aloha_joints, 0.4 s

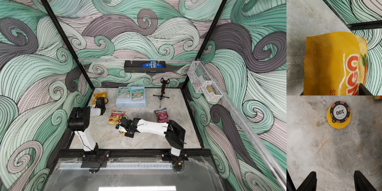R joints 67 102 74 -44 2 -13, 159 57 93, 16 27 -95, 98 -19 11, 49. L joints 1 110 51 25 -29 -97, 467 392 72, 72 49 -49, 50 12 86, 52. Camera -118 -49 894, 64 -1 -77, -1 -100 1
[0.013, 1.917, 0.884, 0.443, -0.506, -1.693, 0.57, 1.169, 1.784, 1.291, -0.761, 0.036, -0.219, 0.54]

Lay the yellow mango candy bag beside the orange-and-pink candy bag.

[0.011, 1.916, 0.876, 0.482, -0.515, -1.700, 0.12, 1.169, 1.784, 1.291, -0.761, 0.036, -0.219, 0.53]
